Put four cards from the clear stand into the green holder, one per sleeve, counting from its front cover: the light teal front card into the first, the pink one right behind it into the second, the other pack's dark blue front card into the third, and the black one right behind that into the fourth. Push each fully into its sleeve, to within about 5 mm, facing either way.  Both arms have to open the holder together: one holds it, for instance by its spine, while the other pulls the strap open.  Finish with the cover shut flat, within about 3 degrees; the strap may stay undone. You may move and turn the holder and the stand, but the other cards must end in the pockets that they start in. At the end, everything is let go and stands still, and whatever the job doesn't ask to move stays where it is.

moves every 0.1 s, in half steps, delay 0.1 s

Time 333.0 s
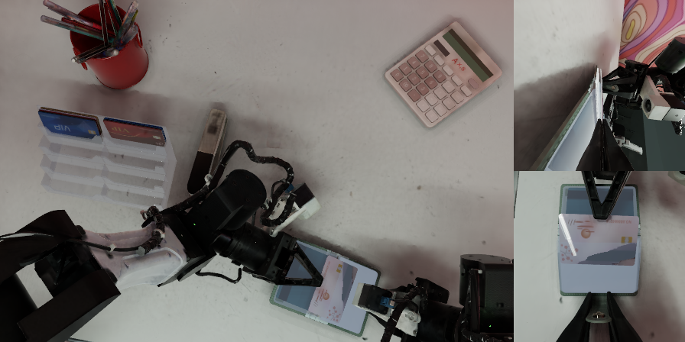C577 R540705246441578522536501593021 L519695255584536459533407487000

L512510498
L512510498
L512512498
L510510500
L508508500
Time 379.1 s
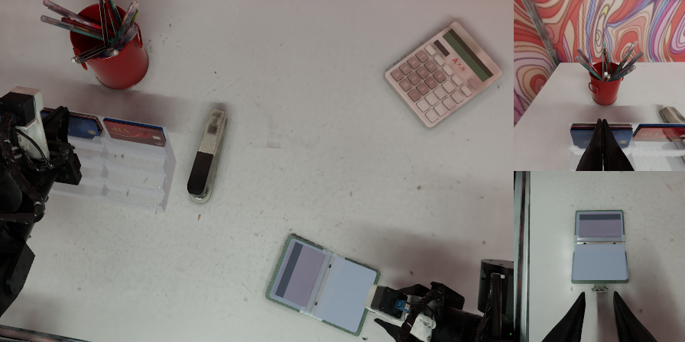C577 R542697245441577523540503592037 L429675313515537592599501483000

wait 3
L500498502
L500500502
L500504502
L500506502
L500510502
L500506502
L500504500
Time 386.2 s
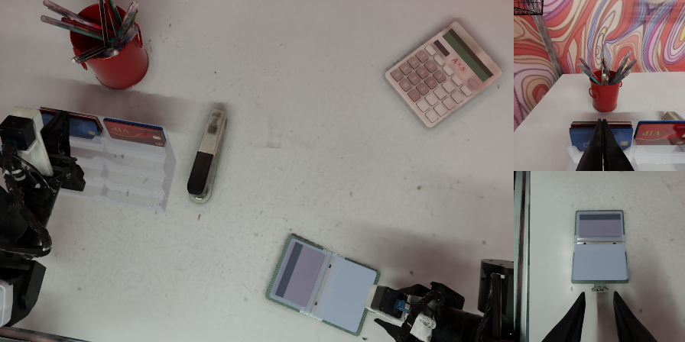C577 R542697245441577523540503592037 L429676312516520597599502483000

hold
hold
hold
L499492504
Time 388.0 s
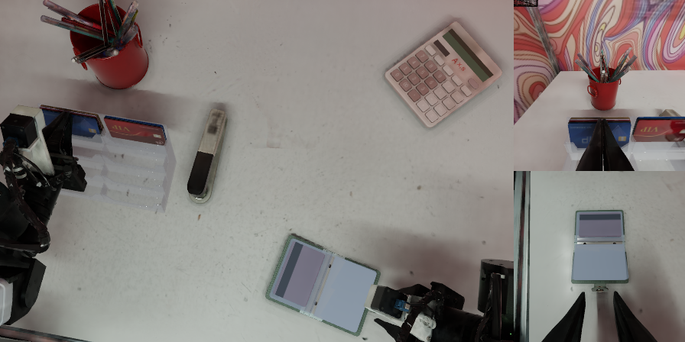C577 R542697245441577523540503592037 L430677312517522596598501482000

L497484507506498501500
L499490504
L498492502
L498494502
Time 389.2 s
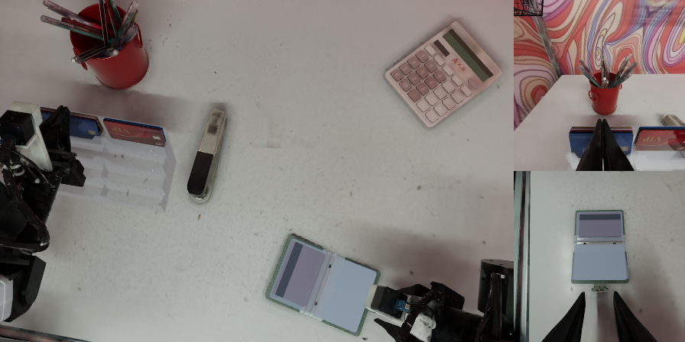C577 R542697245441577523540503592037 L429675313516520597599501483000

L500506498
L499504496
L499506496
L501506496
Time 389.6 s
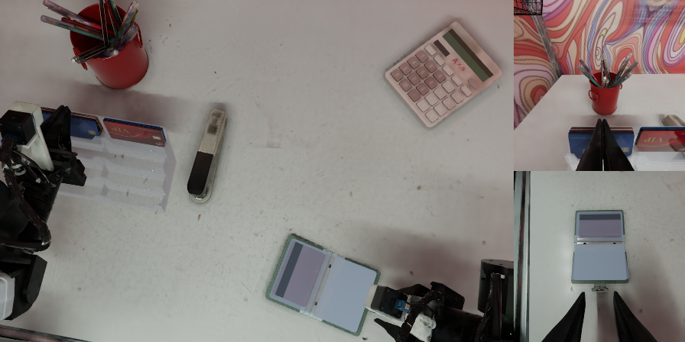C577 R542697245441577523540503592037 L429675313516519597599501483000

L499506496
L501508496
L499508496
L499508496
L499506496
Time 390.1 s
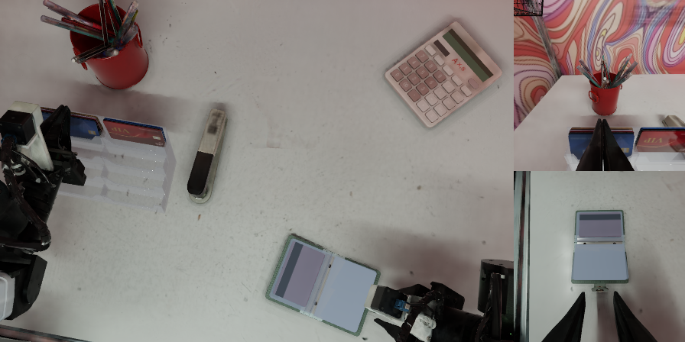C577 R542697245441577523540503592037 L429675313516519597599501483000

L499506496
L502504498
L500504498
hold
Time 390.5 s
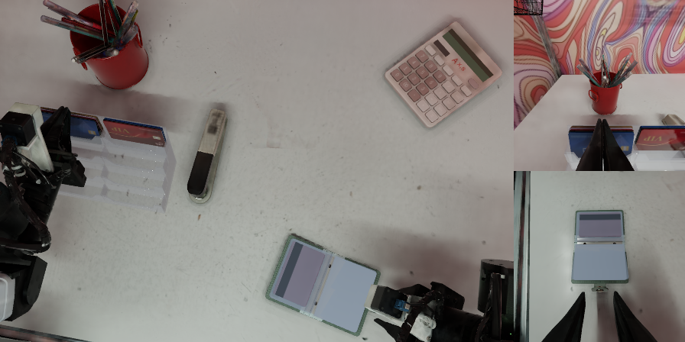C577 R542697245441577523540503592037 L429676313516519597599501483000

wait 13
L499502494
L498502490
L499502486
L499502486
L498500492
L500492498
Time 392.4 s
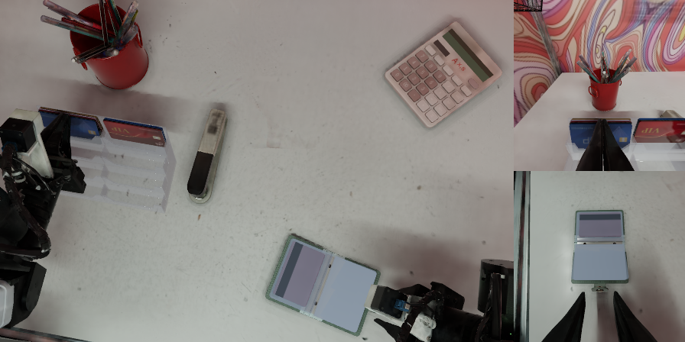C577 R542697245441577523540503592037 L429677311516522596599501483000

L500488502
L501484504
L499484504506500499500
L501484504506500499500
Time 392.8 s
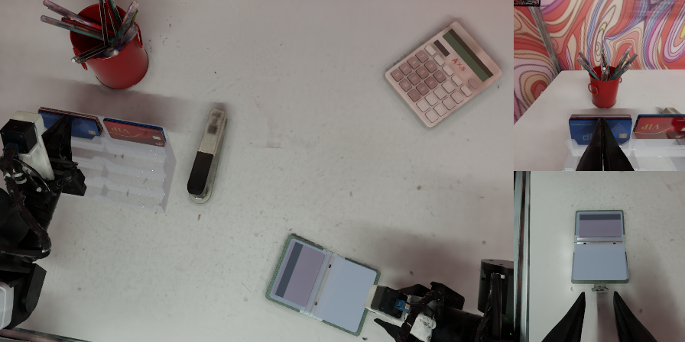C577 R542697245441577523540503592037 L429678310516522596599501483000

L501484504506500499500
L501484504
L499488504
L501490504
L501492504
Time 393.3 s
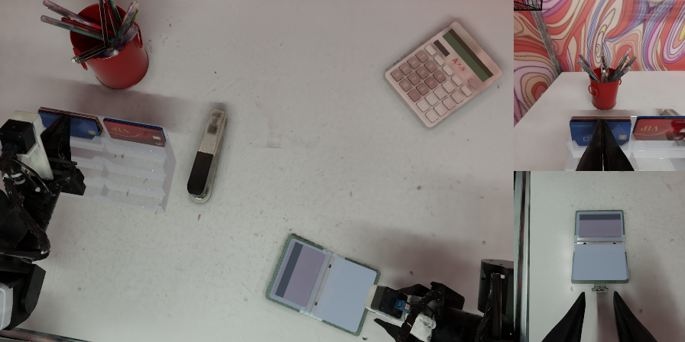C577 R542697245441577523540503592037 L429677310516521596599501483000

L501492504
L499492504
L501492504
L501492504
L501492504
L498494502
L500496500
hold
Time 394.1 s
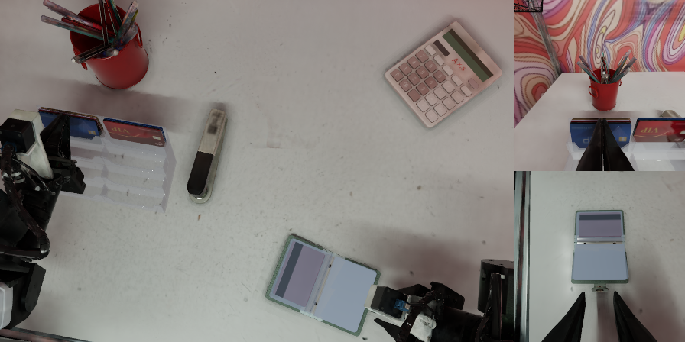C577 R542697245441577523540503592037 L429676311516520597599501483000

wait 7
L500496500488500502500
L500488498478500504500
L501494506473500505500
L502524508460500506500
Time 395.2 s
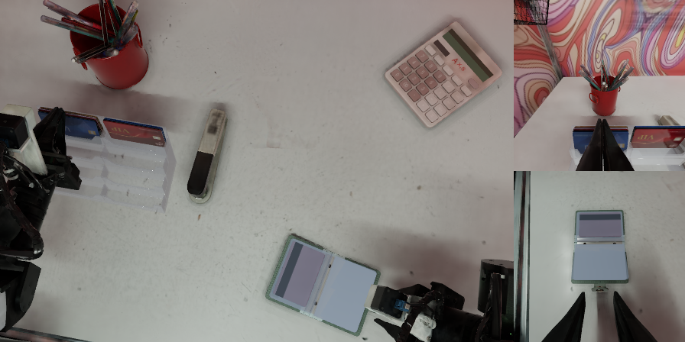C577 R542697245441577523540503592037 L429669312517517597599501483000

L501568504451500508500
L499574496456500506500
L498556490471500506500
L498544492478500504500
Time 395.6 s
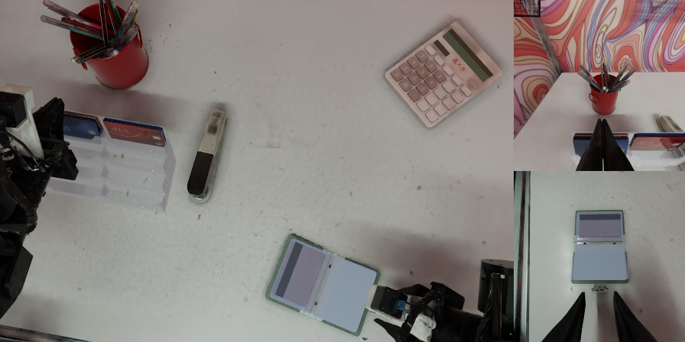C577 R542697245441577523540503592037 L429671313516530594599500483000

L499534494485500505500
L497530496489500504500
L498530498491500504500
L500530498491500504500
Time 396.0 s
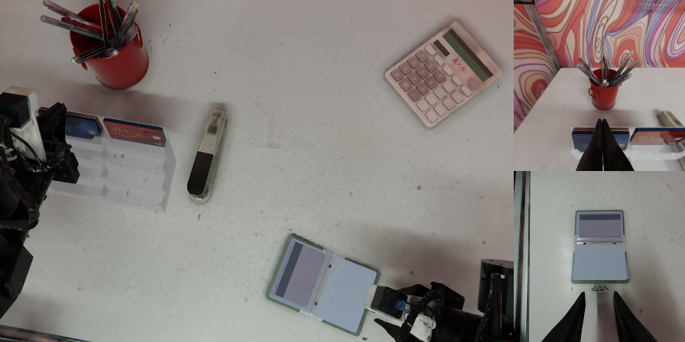C577 R542697245441577523540503592037 L429672313516533593599500483000

L500528498491500504500
L500520498493500503500
L500520498494500503500
L499520496494500503500
L500520498494500503500
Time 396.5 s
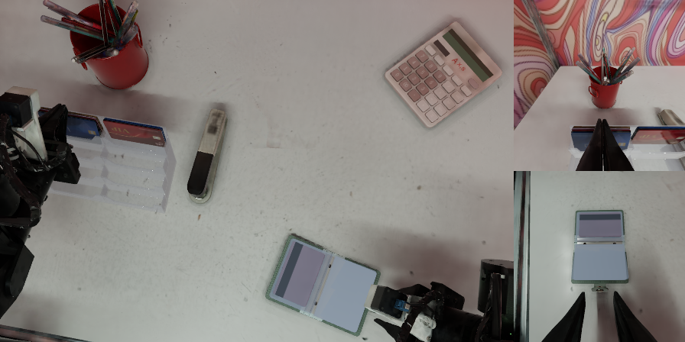C577 R542697245441577523540503592037 L429673313516534593599500483000

L499516496494500503500
L499512496
L501508496
L501508496
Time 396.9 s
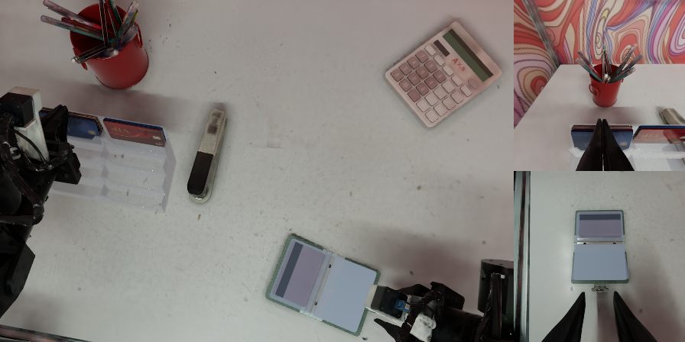C577 R542697245441577523540503592037 L429675313515535592599501483000

L501508496
L499508496
L499508496
L500506498
L500504498
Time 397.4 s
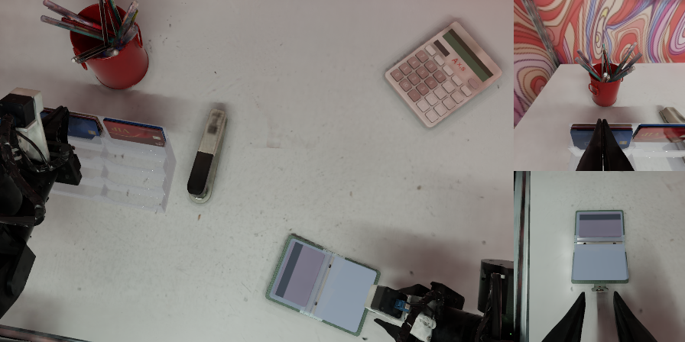C577 R542697245441577523540503592037 L429675313515536592599501483000

hold
hold
L500504500
L500506500
L500506500
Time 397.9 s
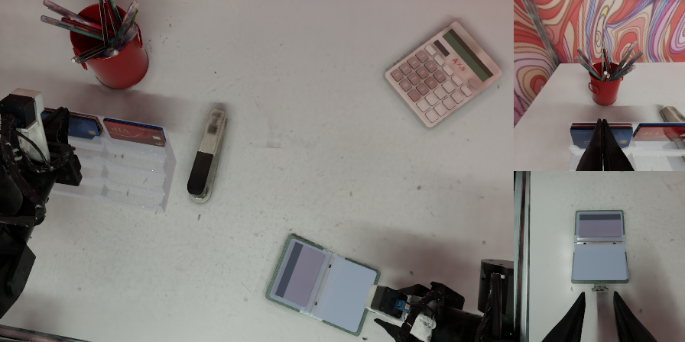C577 R542697245441577523540503592037 L429675313515536592599501483000

L500506500
L500504500
L500504500
L500504500
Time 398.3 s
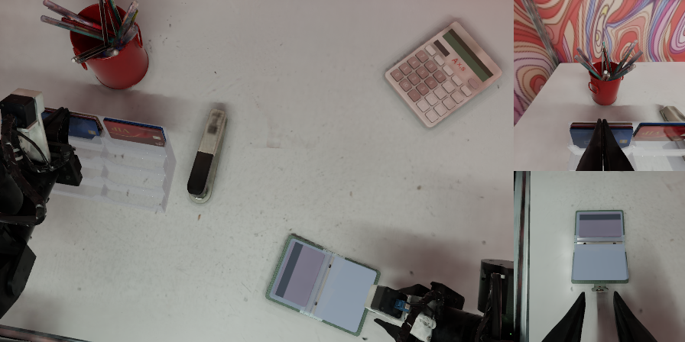C577 R542697245441577523540503592037 L429676313515536592599501483000

L500504500
L500504500
L500504498
L500504498
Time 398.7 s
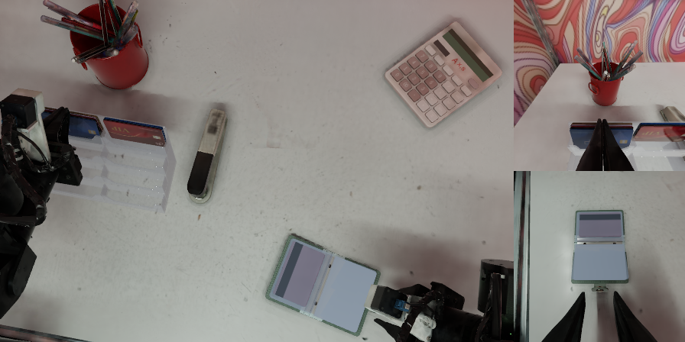C577 R542697245441577523540503592037 L429676313515536592599501483000

L500504498
L500504498
L500504498
L500504498
L500504498
L500504498
L500504498
hold
L500504498
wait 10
L499502496
L498502492
L498502488
L497502486
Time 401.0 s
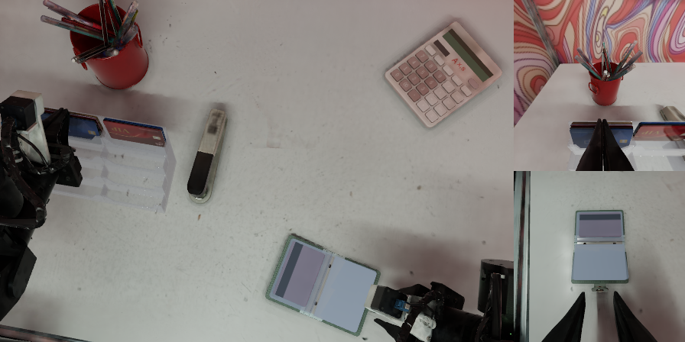C577 R542697245441577523540503592037 L429676312515535592599501483000

L498502490
L499502494
hold
hold
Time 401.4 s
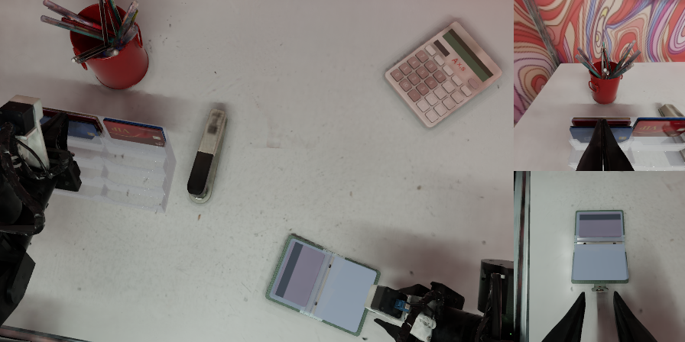C577 R542697245441577523540503592037 L429676311515535592599501483000

hold
hold
L499504494
L500504490
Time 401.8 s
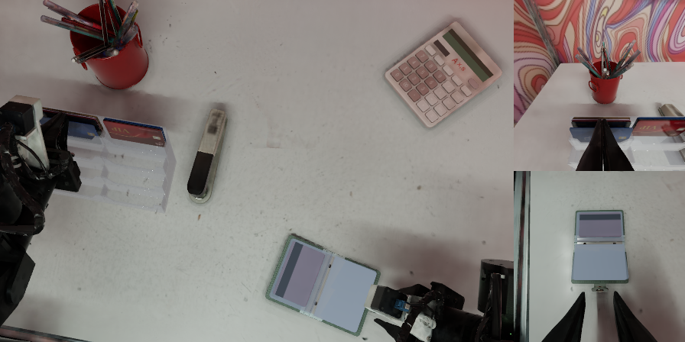C577 R542697245441577523540503592037 L429676311515535592599501483000

L499504486
L497506484
L498506488
L500488500
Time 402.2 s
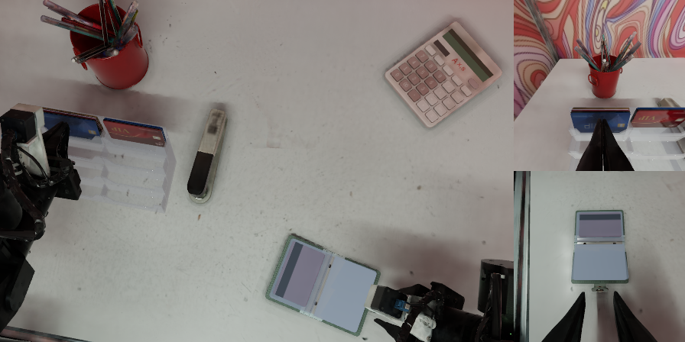C577 R542697245441577523540503592037 L429680307515540590599501483000

L501462514514500499500
L501454518518500499500
L502452520520500498500
L502450520520500498500
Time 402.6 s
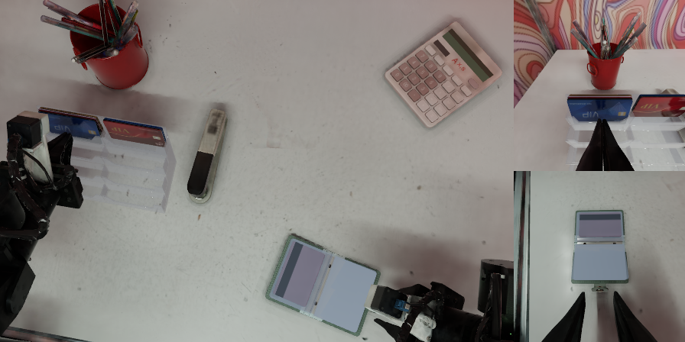C577 R542697245441577523540503592037 L428682305515545588599501483000

L502450520520500498500
L502452520520500498500
L501460518516500499500
L501470514512500500500
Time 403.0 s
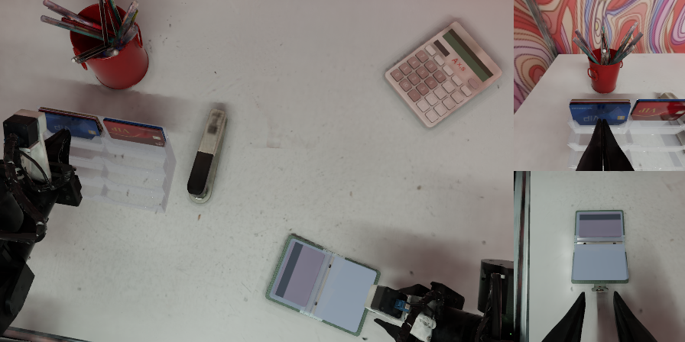C577 R542697245441577523540503592037 L428680306515541590599501483000

L500478510508500498500
L499490506
hold
hold
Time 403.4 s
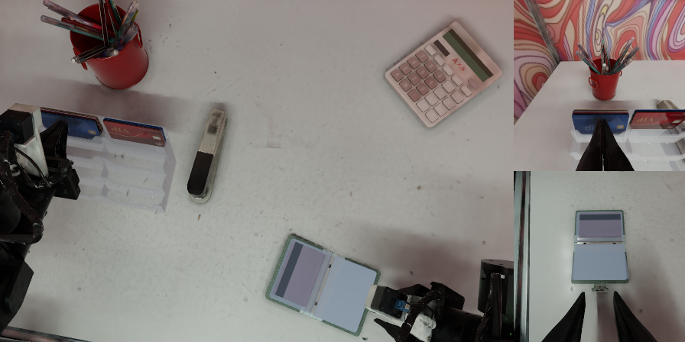C577 R542697245441577523540503592037 L429676308515536592599501483000

L500504498
L500504498
L500504498
L500504498
L500504498
L500504498
L502504498
L502504498
L502504498
L502504498
L502504498
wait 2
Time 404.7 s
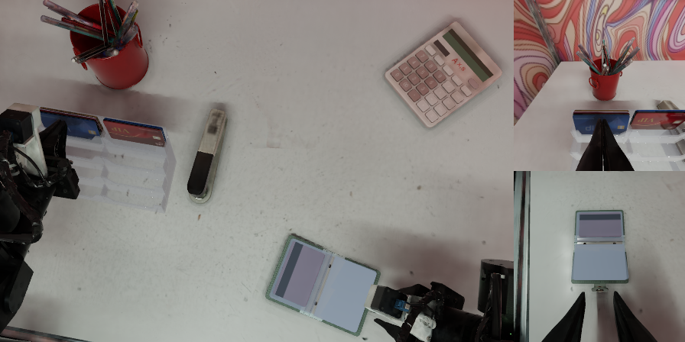C577 R542697245441577523540503592037 L428676308515536592599501483000

L502490500
L502478500
L502470498499506504500
L501472496495510507500
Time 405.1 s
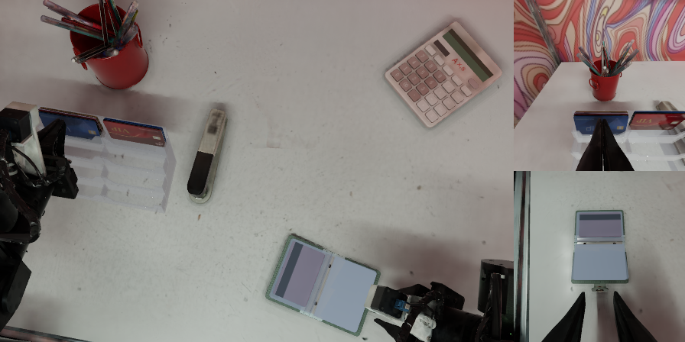C577 R542697245441577523540503592037 L429674308515536592599501483000

L498488492487518517500
L500502488481526526500
L503510483476534533500
L506516478474540536500
